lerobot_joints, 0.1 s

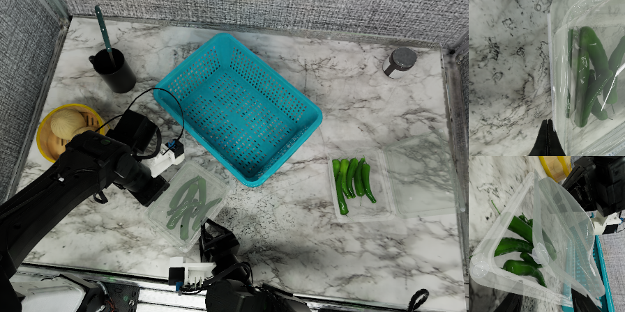R joints 79 106 31 48 37 -49, 176 71 60, 73 59 -35, 50 -11 86, 48. L joints -16 95 59 -56 14 19, 250 191 51, -9 -23 -97, -57 -79 24, 0. Camera 148 -3 756, 28 3 -96, 11 -99 0
{"right_j1.pos": 78.8, "right_j2.pos": 105.7, "right_j3.pos": 31.4, "right_j4.pos": 47.8, "right_j5.pos": 37.2, "right_j6.pos": -49.1, "right_grip.pos": 52, "left_j1.pos": -16.2, "left_j2.pos": 95.1, "left_j3.pos": 59.5, "left_j4.pos": -55.7, "left_j5.pos": 14.2, "left_j6.pos": 19.3, "left_grip.pos": 0}

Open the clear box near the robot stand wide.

{"right_j1.pos": 78.7, "right_j2.pos": 103.4, "right_j3.pos": 32.7, "right_j4.pos": 49.3, "right_j5.pos": 36.9, "right_j6.pos": -48.1, "right_grip.pos": 52, "left_j1.pos": -15.6, "left_j2.pos": 95.9, "left_j3.pos": 59.8, "left_j4.pos": -57.0, "left_j5.pos": 17.0, "left_j6.pos": 19.5, "left_grip.pos": 0}
